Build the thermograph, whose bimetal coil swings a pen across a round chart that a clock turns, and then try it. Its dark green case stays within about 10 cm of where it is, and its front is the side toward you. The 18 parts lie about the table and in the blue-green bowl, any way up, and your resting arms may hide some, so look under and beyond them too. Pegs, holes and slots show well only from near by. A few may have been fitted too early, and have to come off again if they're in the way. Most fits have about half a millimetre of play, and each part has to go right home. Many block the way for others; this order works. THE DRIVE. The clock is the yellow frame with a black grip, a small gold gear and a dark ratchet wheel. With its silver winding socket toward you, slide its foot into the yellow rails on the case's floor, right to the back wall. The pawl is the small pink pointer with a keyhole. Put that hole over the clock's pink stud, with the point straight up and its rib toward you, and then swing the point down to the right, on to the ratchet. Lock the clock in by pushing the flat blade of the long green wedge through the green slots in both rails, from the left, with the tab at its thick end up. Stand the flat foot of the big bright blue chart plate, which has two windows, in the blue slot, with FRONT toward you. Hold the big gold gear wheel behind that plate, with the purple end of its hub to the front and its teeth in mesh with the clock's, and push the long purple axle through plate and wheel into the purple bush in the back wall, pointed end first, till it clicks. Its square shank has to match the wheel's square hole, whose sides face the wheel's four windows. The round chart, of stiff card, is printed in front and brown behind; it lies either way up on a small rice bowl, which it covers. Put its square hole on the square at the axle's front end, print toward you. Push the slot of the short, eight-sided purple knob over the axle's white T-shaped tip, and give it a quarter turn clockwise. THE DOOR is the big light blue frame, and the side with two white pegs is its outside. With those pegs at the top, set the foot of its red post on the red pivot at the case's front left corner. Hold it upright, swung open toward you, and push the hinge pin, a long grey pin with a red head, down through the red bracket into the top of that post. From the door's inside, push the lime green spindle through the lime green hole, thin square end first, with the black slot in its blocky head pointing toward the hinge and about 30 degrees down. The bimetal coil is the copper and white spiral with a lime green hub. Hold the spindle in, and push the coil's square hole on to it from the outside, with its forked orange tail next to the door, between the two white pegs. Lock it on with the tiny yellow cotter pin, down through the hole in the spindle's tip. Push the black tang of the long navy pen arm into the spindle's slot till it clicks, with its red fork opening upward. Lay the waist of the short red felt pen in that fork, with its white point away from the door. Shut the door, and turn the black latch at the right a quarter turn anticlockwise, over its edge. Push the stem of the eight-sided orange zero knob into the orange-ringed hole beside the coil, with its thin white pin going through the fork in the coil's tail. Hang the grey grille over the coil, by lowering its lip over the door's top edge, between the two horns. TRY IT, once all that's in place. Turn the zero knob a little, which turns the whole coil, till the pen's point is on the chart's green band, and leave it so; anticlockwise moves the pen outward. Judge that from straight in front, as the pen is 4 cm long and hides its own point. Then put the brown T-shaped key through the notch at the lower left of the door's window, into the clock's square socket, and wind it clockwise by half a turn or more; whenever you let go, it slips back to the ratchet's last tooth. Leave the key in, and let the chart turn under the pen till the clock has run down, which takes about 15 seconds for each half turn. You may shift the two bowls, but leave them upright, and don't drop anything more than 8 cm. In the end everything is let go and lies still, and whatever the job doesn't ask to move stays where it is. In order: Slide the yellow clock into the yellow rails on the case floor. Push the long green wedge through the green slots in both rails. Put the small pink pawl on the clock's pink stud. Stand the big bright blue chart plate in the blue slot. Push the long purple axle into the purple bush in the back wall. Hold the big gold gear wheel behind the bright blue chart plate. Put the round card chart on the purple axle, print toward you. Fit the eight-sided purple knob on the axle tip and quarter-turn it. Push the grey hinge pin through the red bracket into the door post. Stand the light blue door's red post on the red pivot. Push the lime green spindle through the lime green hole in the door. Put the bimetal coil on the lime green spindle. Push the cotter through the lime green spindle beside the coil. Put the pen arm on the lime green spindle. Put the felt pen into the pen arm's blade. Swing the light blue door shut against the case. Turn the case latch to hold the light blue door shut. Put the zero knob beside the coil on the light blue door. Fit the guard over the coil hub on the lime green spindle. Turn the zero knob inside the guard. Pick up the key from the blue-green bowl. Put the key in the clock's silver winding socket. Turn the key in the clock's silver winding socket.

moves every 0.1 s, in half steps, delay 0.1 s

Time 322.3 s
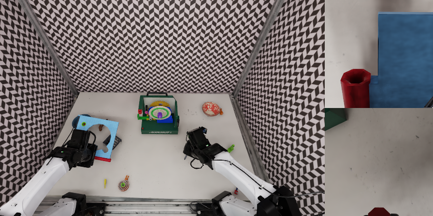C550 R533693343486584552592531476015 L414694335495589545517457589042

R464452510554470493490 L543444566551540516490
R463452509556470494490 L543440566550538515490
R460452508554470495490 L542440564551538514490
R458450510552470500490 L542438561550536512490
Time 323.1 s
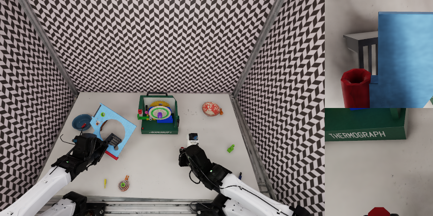C550 R522687339468559574594527520015 L427689343508573568552438559042

R434442525550458512490 L550424555552536505490
R431446533551452514490 L554424554552538505490
R431450539551450514490 L558418555555540505490
R434460549549450511490 L561416555558542506490
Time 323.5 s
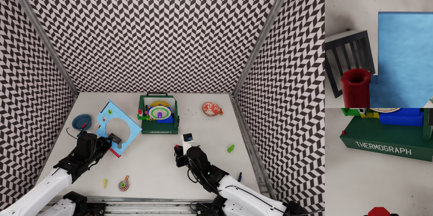C550 R515685342453547575588523540015 L432686348518563576563434541042

R433464550550446509490 L564416553558544506490
R434470549550444509490 L566416552559546507490
R434476546549442508490 L567412550561548506490
R436478545548440509490 L567410547562548504490
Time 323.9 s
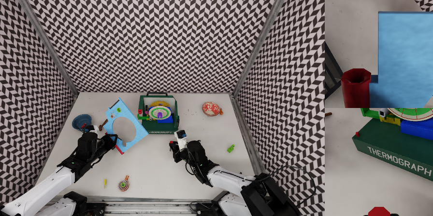C550 R509692349440541568579517559015 L439683352531552579571432517042

R434472549548440509490 L566408546563548506490
R435464559550444512490 L565408544563546506490
R437466562547448512490 L561408543563546506490
R451472556540458510490 L558404542565544505490
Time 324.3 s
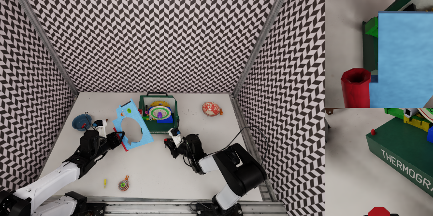C550 R502698357425536555562512577015 L448681356547542578575434491042

R464476550535468510490 L556398544568544505490
R477472528528478508490 L559392544572544504490
R486474515522484507490 L559386544575542504490
R491472505519488507490 L561386537579540503490
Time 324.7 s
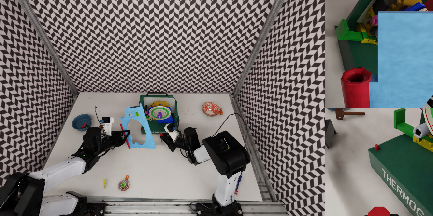C550 R497699364418530548552506585015 L454680360560534572573441466042

R495474507517492507490 L560390530581538504490
R497476508515494505490 L563404517581538504490
R498478510515494505490 L566414509581538504490
R498482510512496505490 L565424502576536503490
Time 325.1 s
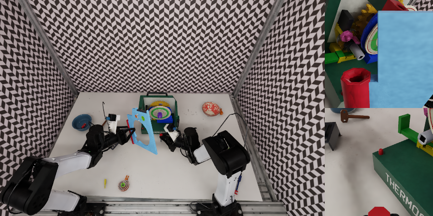C550 R497697364416528547550504587015 L461678363571522567568454443042

R498486507508496503490 L561426497571532502490
R498492501 L551426498567526501490
R500494500 L537422500557518498490
L531426502551516495490
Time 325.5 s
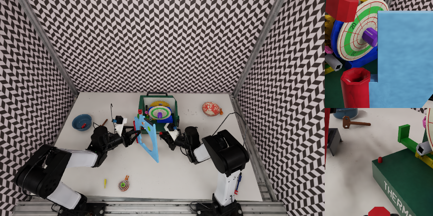C550 R496695365415524546548501588015 L468679362580515559560468427042

L530432504547514496490
L531440505544514496490
L531446502541514496490
L530444501541514496490
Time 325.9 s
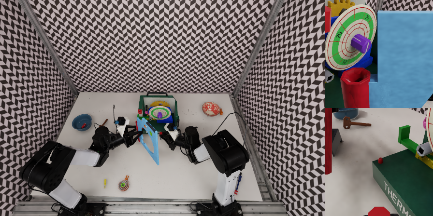C550 R496695365415524546548501588015 L471679362583510555556477421042

L530444501540514497490
L525442502537512494490
L520442504533510492490
L515446505529506494490
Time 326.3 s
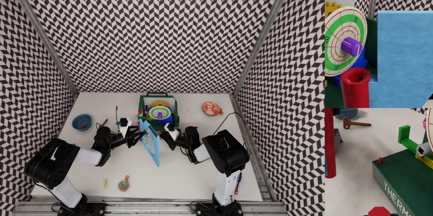C550 R496695365415524546548501588015 L473679361585508552552483417042

L512446505526506493490
L512444505526504493490
L512444505525504492490
L510450505522502492490
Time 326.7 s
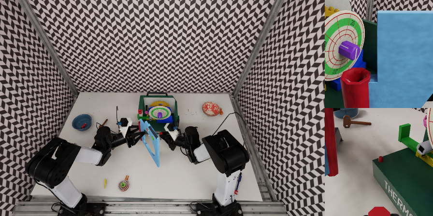C550 R496696365415524546548501588015 L474677361586506551551485415042

L507464502516502494490
L503478500510502496490
L500490500
hold
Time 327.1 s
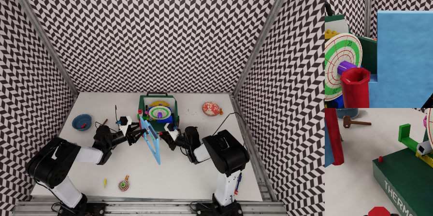C550 R496696365415524546548501588015 L475672362587500550550491414042

hold
hold
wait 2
L516514500504506505490
L531528499508514506490
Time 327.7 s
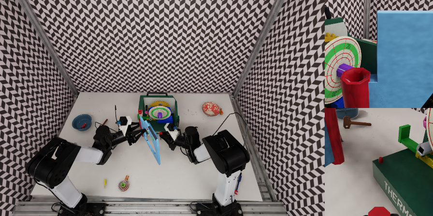C550 R496695365415524546548501588015 L476672362587499549549492413042

L523538514511514506490
L511538522510510505490
L498526525508506503490
L490510525508504501490
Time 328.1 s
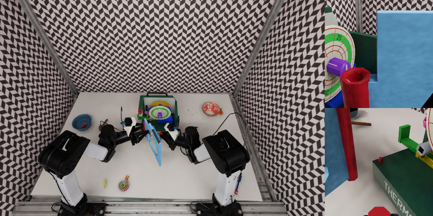C550 R496695365415524546548501588015 L479678364590501544544496410042

L487506525506502500490
L487510519
L489514515
L491516513
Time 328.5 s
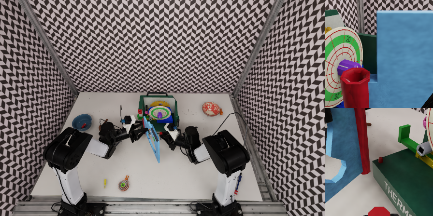C550 R496695365415524546548501588015 L478678368590499543543499410042

L489516515
L487516516
L489514512
L492512507
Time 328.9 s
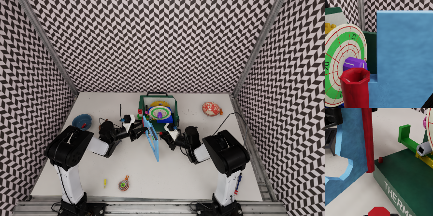C550 R496695365415524546548501588015 L477680370591499542542499409042

L495510504
L497508503
L495510504
L494510502
L496510501
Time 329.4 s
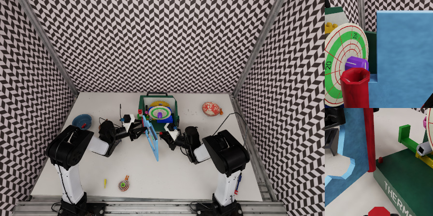C550 R496695365415524546548501588015 L477680370591499542542499409042

L497506503
L498504501
hold
hold
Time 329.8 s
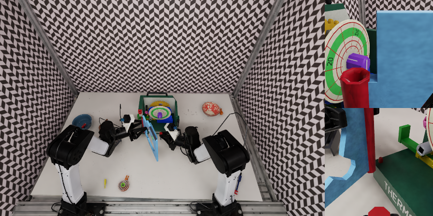C550 R496695365415524546548501588015 L476681371591499542542498409042

hold
L497500503500498500490
L495500507
L492500509502496499490
L492500512
L492498512
L492496515503496500490
L495494510
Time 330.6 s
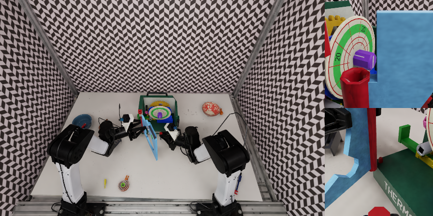C550 R496695365415524546548501588015 L475682372590499544544498410042

L500496506
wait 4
L500494503
L500492503499500498490
L500490503
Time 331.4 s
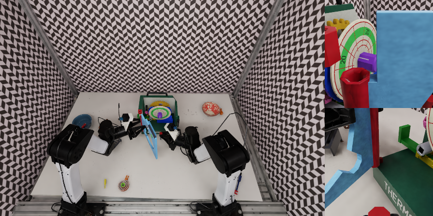C550 R496695365415524546548501588015 L474681373590499545545500410042

L500486503500502497490
L498488507
L495490510
L492494512
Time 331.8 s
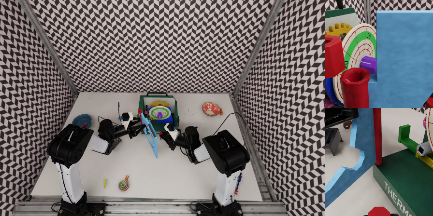C550 R496695365415524546548501588015 L474679374590498545545501410042

L491500511
L492504512
L492502512
L497502508494500500490
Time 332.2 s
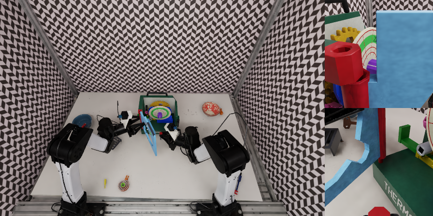C550 R496695365415524546548501588015 L473679376589497545545502411042

L498504504494500500490
hold
hold
hold
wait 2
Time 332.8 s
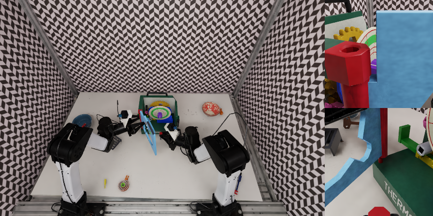C550 R496695365415524546548501588015 L473679377589497545545501411042

hold
hold
hold
hold
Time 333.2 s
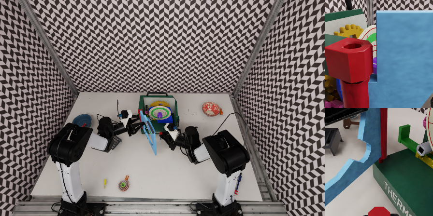C550 R496695365415524546548501588015 L473679377589498545545500411042

hold
hold
L500500497500502500490
hold
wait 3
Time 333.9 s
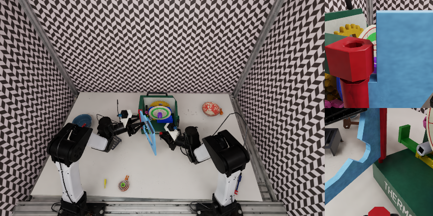C550 R496695365415524546548501588015 L472679377590498544544499410042

hold
L499502498498502501490
L499504498
hold
hold
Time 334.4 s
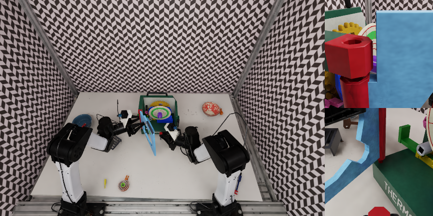C550 R496695365415524546548501588015 L472680377590499544544499410042

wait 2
L500500500
L500502500
hold
L500502500
hold
L500502500503500500490
L500508500
L500512500
L500510500
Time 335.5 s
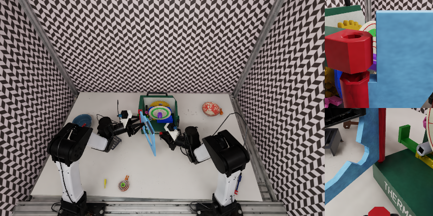C550 R496695365415524546548501588015 L472681377590499543543499410042

L500506500
hold
hold
hold
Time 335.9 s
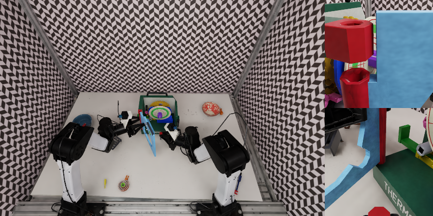C550 R496695365415524546548501588015 L472682377590499543543499410042

hold
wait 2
L499500498
L499504498
L500512497496500501490
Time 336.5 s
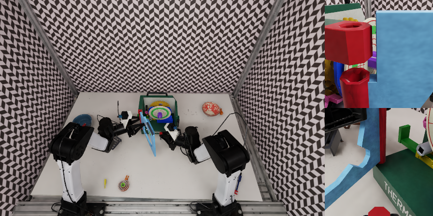C550 R496695365415524546548501588015 L472682377590498543543500410042

L500520497491500502490
L499526496489500502490
L499532496485500505490
L499530496487500503490
L499530496487500503490
L499530496487500503490
L500516497493500501490
L500500500498500501490
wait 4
R502492493490500495490
R505482485479500491490
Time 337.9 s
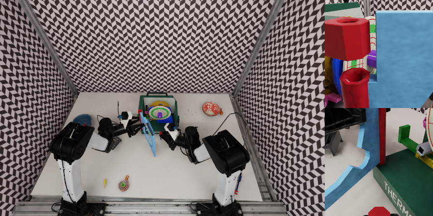C550 R496695365415524546548501588015 L472682377590498543543500410042

R504446486479500491490
R501424489483500493490
R496410493486496493490
R494410490486494493490
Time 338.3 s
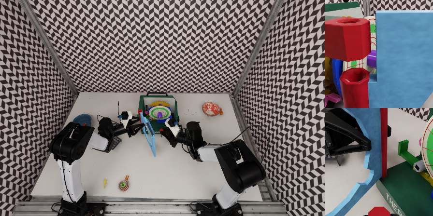C550 R497682364415526546548502588015 L473682377591499542542500409042

R491412489483486493490
R488414489483480493490
R485416497483474493490
R486416502486470493490
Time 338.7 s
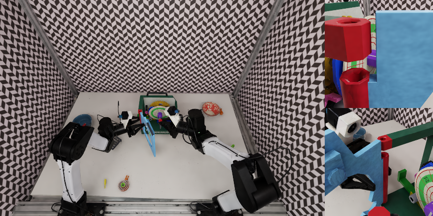C550 R496662365413526543545502589015 L473682377591499542542500409042

R485416510486468493490
R483422514486466493490
R482434529490470495490
R483438533495474497490
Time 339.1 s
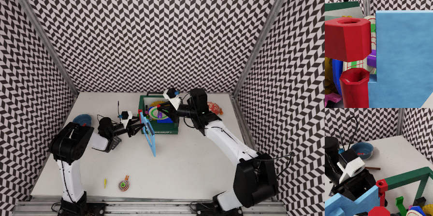C550 R494641371409525533534498594015 L473682377591499542542500409042

R487470519492482497490
R491498502490486498490
R494522490487490498490
R493524492487492498490
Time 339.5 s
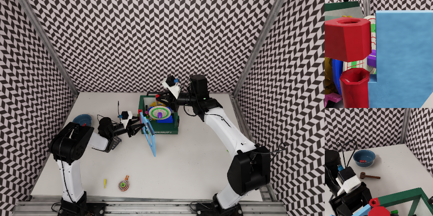C550 R492633375407524528528496596015 L473682377591499543543500409042

R495522497490494498490
R495520497490494498490
R496516498493494498490
R497508500
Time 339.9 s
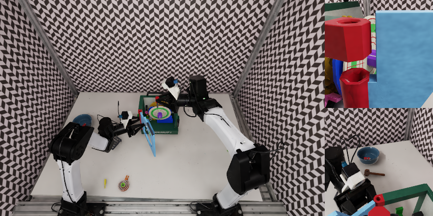C550 R492636374407526525526500597015 L472682377590499543543500409042

hold
R500490500
R500490500
R500496500
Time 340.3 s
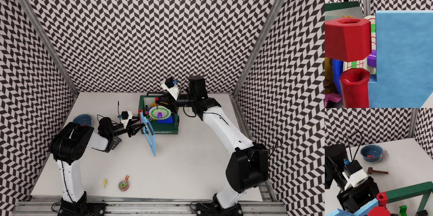C550 R492636374407527523524501597015 L472682377590499543543500410042

hold
hold
R478502514501504502490
R456506525504508502490
R437514531504508502490
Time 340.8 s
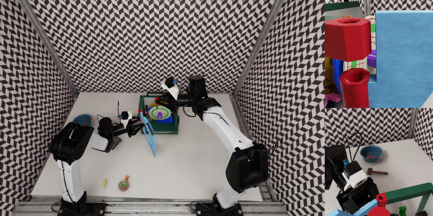C550 R491636374407526524525500597015 L472682377590499543543500410042

R423520530501506502490
R423520527501506502490
R427516529501508502490
R450508522501508502490
